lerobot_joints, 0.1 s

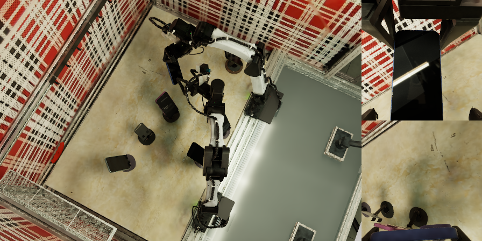R joints 6 109 118 -69 -14 34, 453 -210 268, 46 30 -84, -29 -84 -46, 72. L joints -66 121 91 16 -51 16, 354 -169 238, 96 -25 -16, -29 -84 -45, 93. Camera 125 331 1563, 11 -22 -97, -89 -46 0
{"right_j1.pos": 6.4, "right_j2.pos": 109.1, "right_j3.pos": 117.7, "right_j4.pos": -68.8, "right_j5.pos": -14.0, "right_j6.pos": 34.1, "right_grip.pos": 77, "left_j1.pos": -66.5, "left_j2.pos": 121.3, "left_j3.pos": 91.2, "left_j4.pos": 16.4, "left_j5.pos": -51.4, "left_j6.pos": 16.5, "left_grip.pos": 99}

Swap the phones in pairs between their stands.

{"right_j1.pos": 6.4, "right_j2.pos": 109.1, "right_j3.pos": 117.7, "right_j4.pos": -68.8, "right_j5.pos": -14.0, "right_j6.pos": 34.1, "right_grip.pos": 32, "left_j1.pos": -64.4, "left_j2.pos": 126.1, "left_j3.pos": 95.5, "left_j4.pos": 22.1, "left_j5.pos": -50.8, "left_j6.pos": 23.4, "left_grip.pos": 100}
